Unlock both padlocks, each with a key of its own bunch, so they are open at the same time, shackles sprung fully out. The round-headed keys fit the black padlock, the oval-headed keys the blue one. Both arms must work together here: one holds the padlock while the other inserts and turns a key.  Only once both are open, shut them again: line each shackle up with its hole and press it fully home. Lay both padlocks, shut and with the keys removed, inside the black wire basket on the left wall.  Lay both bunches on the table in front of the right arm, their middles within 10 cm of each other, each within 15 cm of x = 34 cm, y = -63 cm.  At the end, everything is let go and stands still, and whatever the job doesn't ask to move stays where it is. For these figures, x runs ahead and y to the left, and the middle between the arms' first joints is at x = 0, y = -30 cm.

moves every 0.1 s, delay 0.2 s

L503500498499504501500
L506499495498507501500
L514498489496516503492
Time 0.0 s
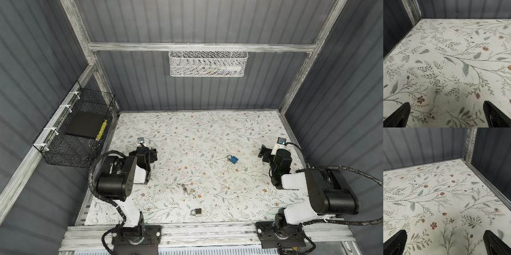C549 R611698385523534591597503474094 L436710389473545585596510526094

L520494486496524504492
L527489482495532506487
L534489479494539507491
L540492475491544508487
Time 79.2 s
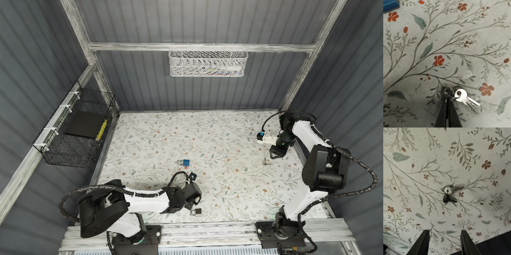C549 R604700375492600505562502579038 L500719330523585547588502453005

R424505556519541537500 L508446527505519497496
R419495551515539543495 L506455534506529498496
R415486547512536547500 L509458538507538497496
R412475537507531552495 L512459543509546495496
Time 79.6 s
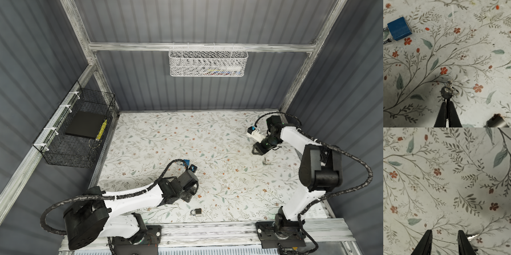C549 R583707385470592523584514553031 L499708336529585543582501443005

R411467528503527555500 L517459546511552494496
R412460513496521556494 L519461546512556493496
R413452503492515557500 L519460546513559492496
R418445490488508556495 L518459545514559492496
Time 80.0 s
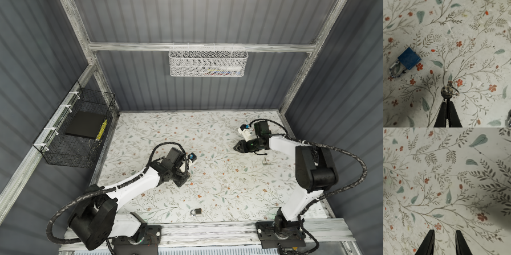C549 R556707388438570535578558524023 L497702353545585526550500413005

R423442478485502554500 L515460543514559491496
R431441470483496549495 L514463535512555492496
R437440466483492545500 L513466528510551493496
R444445473487491537500 L513470514508542494496
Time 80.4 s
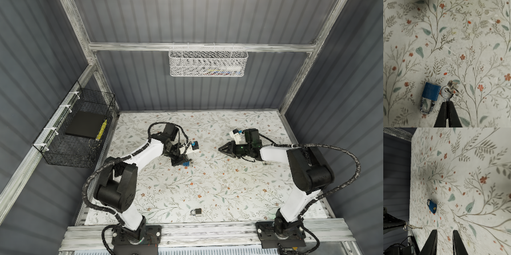C549 R534700379414543527545589503018 L500695370557582505501505400005

R449453479490491530500 L513473505506534494496
R458464491495494522500 L510477495503522494496
R465471498498496516500 L510480494502513495496
R474474504503498511500 L508482494502507495496
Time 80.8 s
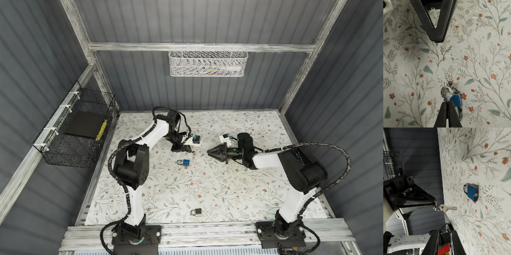C549 R521694372405525517523597490017 L502692374558581490472509405005

R480473508506499509500 L507483499502504495496
R485472510508500508500 L508483502503503495496
R489473509509501507500 L508483504503502495496
R491476507508501506500 L508483504503501495496
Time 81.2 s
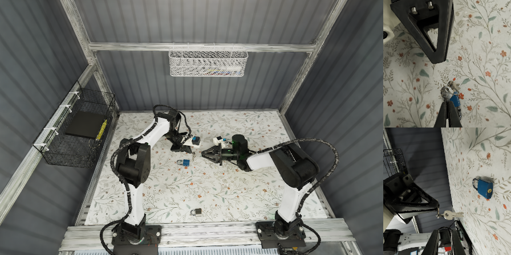C549 R516693371403521514519597486017 L502692373557581487467508406005

R492477507509500505500 L508483504503501495496
R492478507509500505500 L507486503502501496496
R492478507509500505500 L505490501502501497496
R494480506508501504500 L503495500
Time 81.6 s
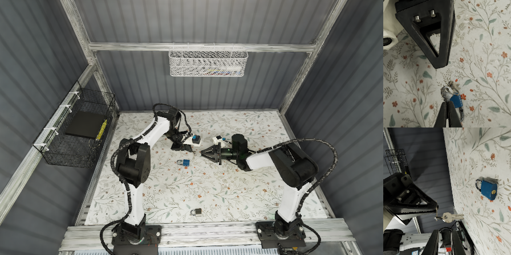C549 R515692372403519514517598487017 L504689374560579488467511406005

R496486504506501503500 L501498499
R499491502503501502500
R499493502
R500495501
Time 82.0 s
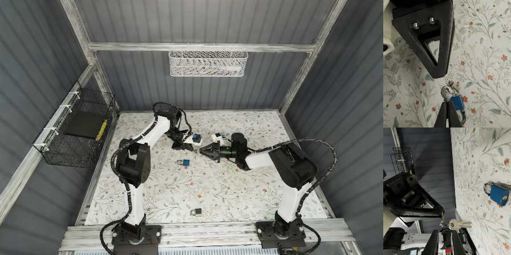C549 R513689373402516515515599492017 L504688374561579488466511407005

R500496500
R500498499
hold
hold
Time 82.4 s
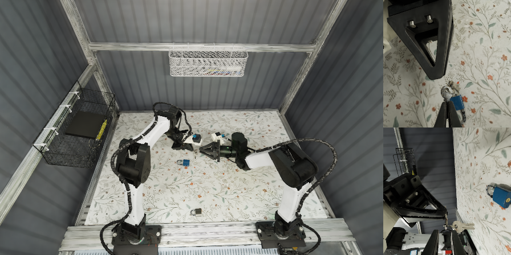C549 R513688373402515516514599492017 L504688373561579488466511407005

hold
hold
hold
hold
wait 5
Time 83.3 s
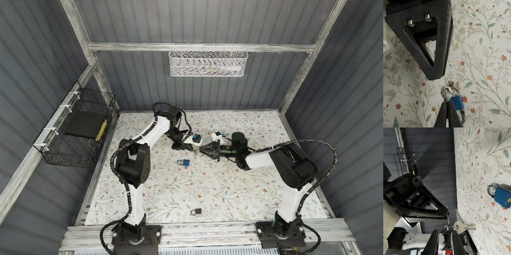C549 R513687373402515516514599493017 L504688373561579488466512407005

hold
L501499501
L502498500
L506497498
L509495497
L511495497
L512495498
L509497500
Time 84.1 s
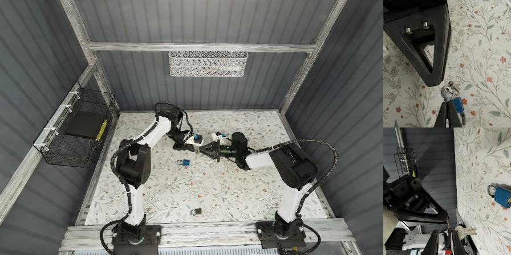C549 R513687373402515516514599493017 L507687371561578487464512407005

L507497501
L503498502
L501498503
L500498504
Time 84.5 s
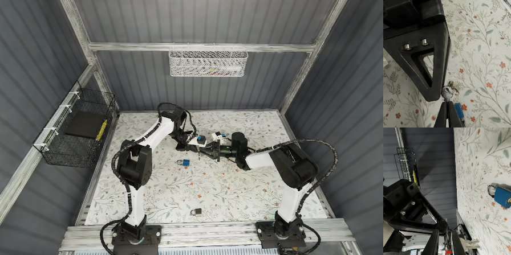C549 R513687373402515516514599493017 L510687371561578486465512407005

L499499503
L499499503
L499499503
L499499503
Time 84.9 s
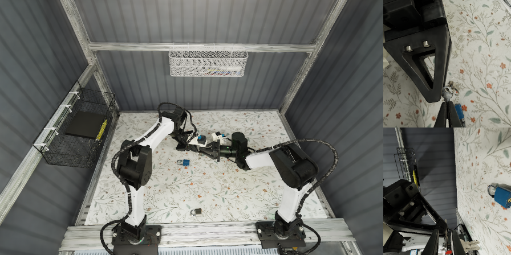C549 R513687373402515516514599493017 L510687371561578487465512407005

L499499503
L499499503
L499499502
L499499502
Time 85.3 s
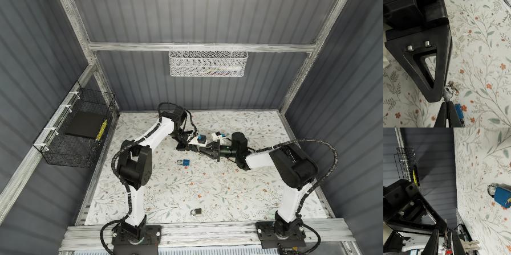C549 R513687373402515516514599493017 L510687371561578487466511407005

L499499502
L500499502
L500498502
L500498501
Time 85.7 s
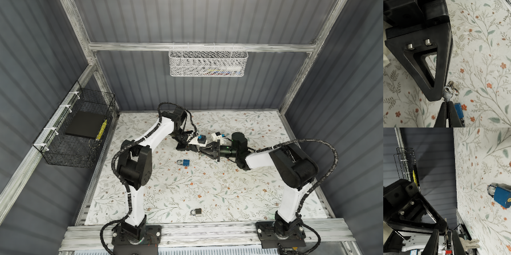C549 R513688373402515516514599492017 L510687371560579487466511407005

hold
hold
hold
R500500500500500500483
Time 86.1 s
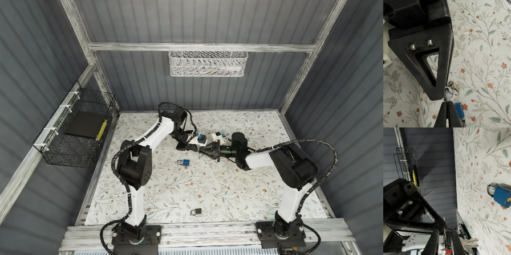C549 R513688373402515516514599492017 L510686371560579488466512407005

R500500500500500500483
R500500500500500500495
hold
hold
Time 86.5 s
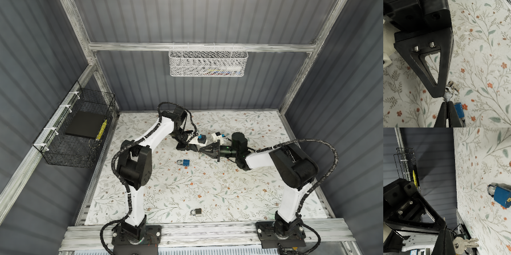C549 R513687373402515516514599492002 L510686371560579488466512407005

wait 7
L500500500499500500522
L500500500499500500522
L500500500499500500516
hold
L500502498
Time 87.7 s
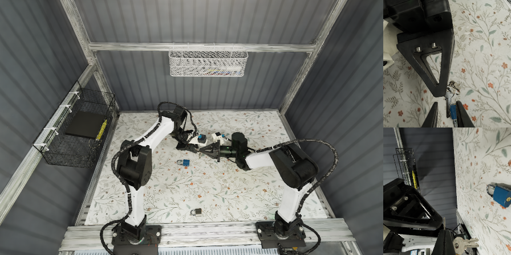C549 R513688373402515516514599492002 L510686372561579488466512407025

L500502499
L500502499
hold
R503499500 L499500500
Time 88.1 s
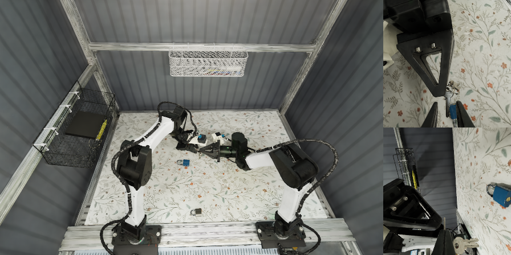C549 R513688373402515516514599492002 L510686371560579488466512407025

R506498498 L497498500
R511497496504500500499 L495496495499499500500
R516494495508500499499 L492495490499498499500
R517492496518499498499 L491498476498495499505
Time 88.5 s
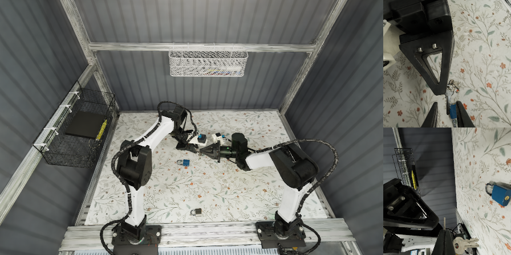C549 R514689371403516516515598491001 L510685371560579488466511407025

R518492499526499496499 L490502463497493498505
R514496501536499492499 L494510450496490497509
R509498501544499489499 L500516444497488495507
R506499504551500487499 L507522438497486495510
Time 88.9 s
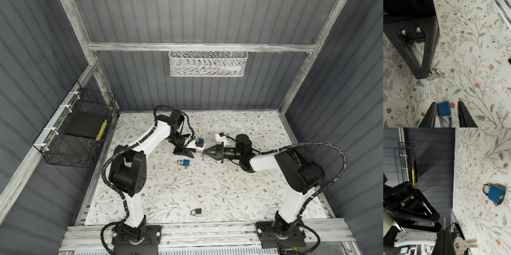C549 R518687370403516518518598510001 L505685360561579488472508404032

R505500506555501485499 L510523439497485494506
R505501508557501484499 L511523443498483494509
R503499508559501482499 L509525447498481494506
R503497507560500481499 L508527451498480495509
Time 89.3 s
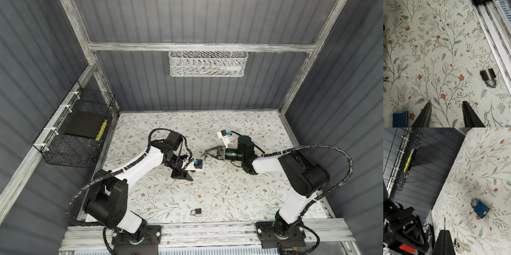C549 R520687371405518525529579554001 L506692334564576490481503402043

R503495508560500480499 L508527456498480495506
R504494508560500479499 L508529469498481496506
R504494508560500479499 L508531478499482496500
R505494508559500477499 L507531494500484497500
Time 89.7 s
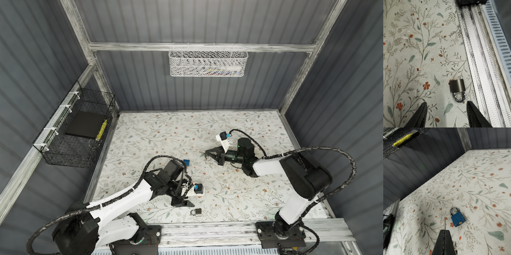C549 R521688371408521534539526588001 L506703310567574494493498400053

R505493508559500476499 L507528502501486497500
R506491508559500475499 L508519511503489496500
R506491508558499474499 L508514512504492496500
R507492508557500473499 L507508511505495496500
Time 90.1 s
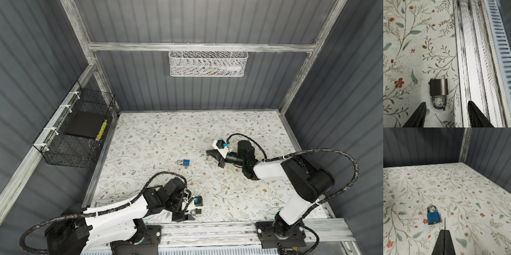C549 R522688372412522542536475590001 L506711307567574497502495400054

R507492508556500472499 L506504509505496496500
R507492507555500471499 L505502508504497497500
R507491507554500470499 L503503507504497498500
R507491507550500472499 L502504506503498498500
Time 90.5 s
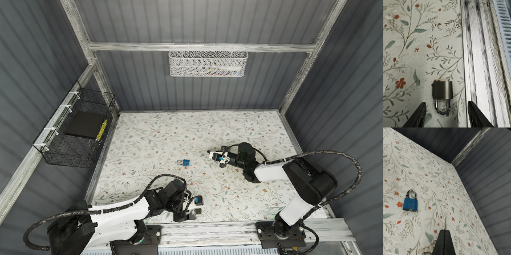C549 R524688372416522550519426565001 L507712308568573500504496400054

R507491507545501474499 L502504505503498499500
R506492506536501480499 L502503505503498499500
R505491506528501485499 L502500504503499499500
R503490505519501491499 L502499503
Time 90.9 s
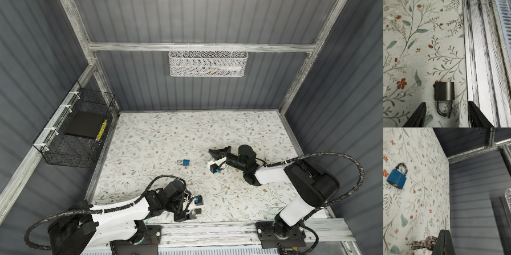C549 R525688372421522557494404528001 L507713309569573502505498400054

R502490505512501496499
R501491504507502499499
R501492503505502501499
R500492503504501502499
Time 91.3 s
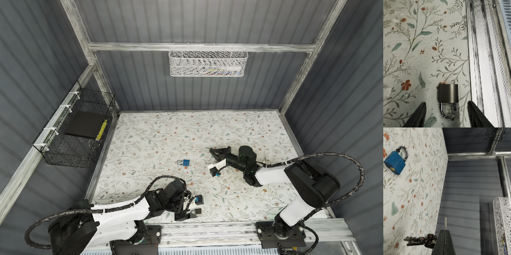C549 R526687373422521559485402515001 L508713310570572504506500400054

R500492503503501502499
R500493502
R501496502
R500496502
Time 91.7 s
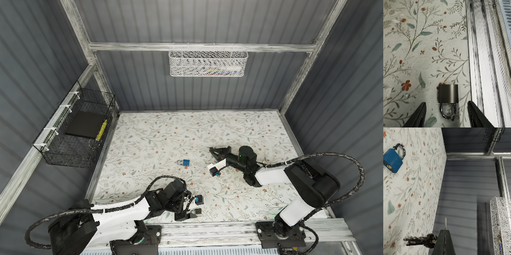C549 R526686373422519560486402513001 L508713310569572504506500400054

R500498501
hold
hold
hold
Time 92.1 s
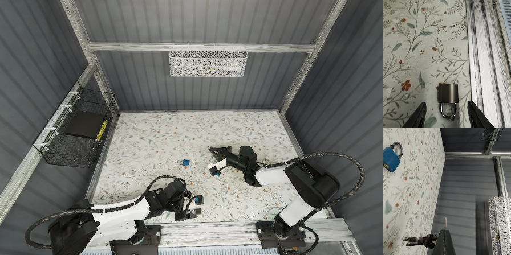C549 R526686373422518560486402512001 L508713310569572504506500400054

hold
L501504499
L503507499
L507512499
L512513501
L514511504502500497500
L515509507502499495500
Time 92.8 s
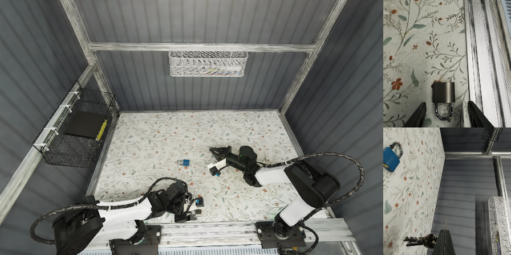C549 R526686373422518560486402512001 L508718307566575501504497400054

L514502509503498494500
L510501507502498495500
L504501503501498498500
L502501502
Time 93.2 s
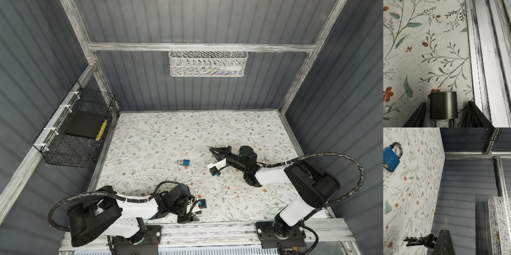C549 R526686373422518560486402512001 L511721308569573501503499400054

L500501502500498500495
L500501502500498500495
L500501502500498500495
L500501502500498500495
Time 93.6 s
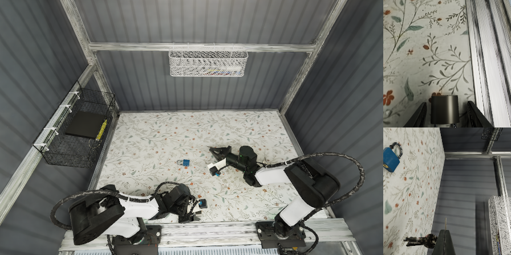C549 R526686373422518560486402512001 L512721309569572502503500400050

L500501501500499500495
L499500500499499500495
L499500500499500500495
L499501499499500500495
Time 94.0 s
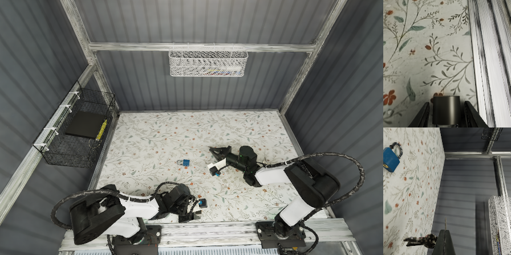C549 R526686373422518560486402512001 L512721309569572503505500400044

L499501499499500500495
L499501499499500500495
L499500499500500500495
L499500499500500500495
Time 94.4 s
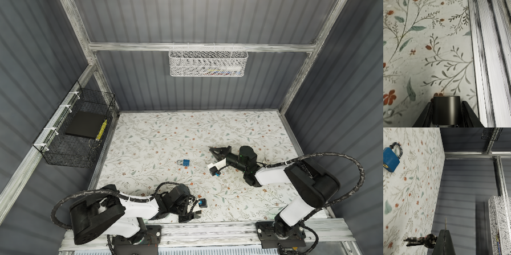C549 R526686373422518560486402512001 L512721309570572503505500400037

L499501499499500500495
L499501499500500501495
L499501499500501501495
L499501499500501501495
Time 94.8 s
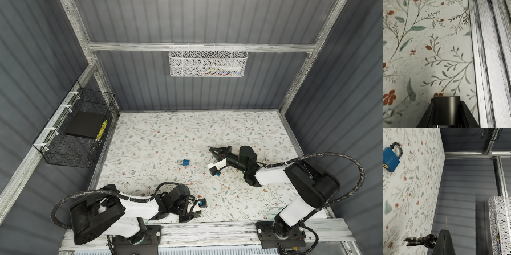C549 R526686373422518560487402512001 L512721309570572503505500400032

L499501499500501501495
L499500499499500501507
hold
hold
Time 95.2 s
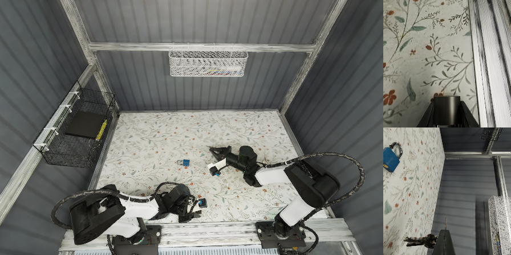C549 R526686374422518561487402512001 L512721309570572503505500400032

hold
hold
hold
hold
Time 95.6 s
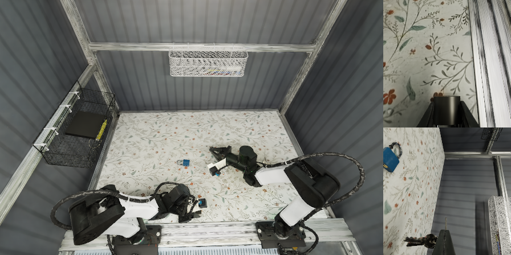C549 R526686374422518561487402512001 L512721309570572503505500400032

hold
hold
hold
hold
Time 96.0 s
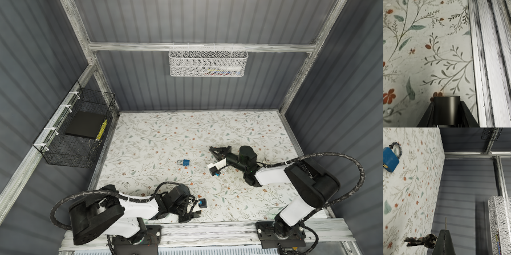C549 R526686374422518561487402512001 L512721309569572503505499400032

hold
L500495500
L500489501
L499478506501501499500
L501466512501502497500
